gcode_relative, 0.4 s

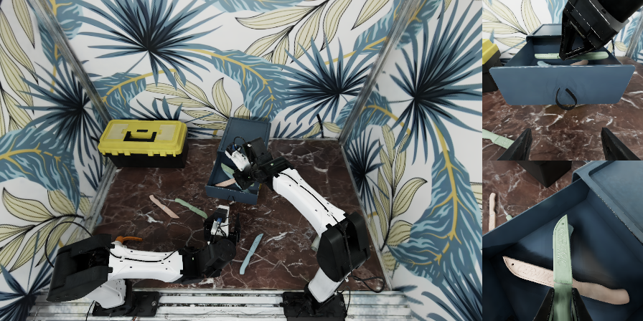R 376 -55 214, 44 44 -78, 70 -72 -1, 16. L 236 -18 188, 96 -20 -20, -20 -98 0, 68. Camera -102 -60 920, 61 0 -79, 0 -100 1

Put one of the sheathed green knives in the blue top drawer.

T1 G91 G1 X-0.3 Y-0.4 Z1.3 A0.2 B0.0 C-0.2 S31.5
T2 G91 G1 X0.0 Y0.0 Z0.0 A0.0 B0.0 C0.0 S68.5
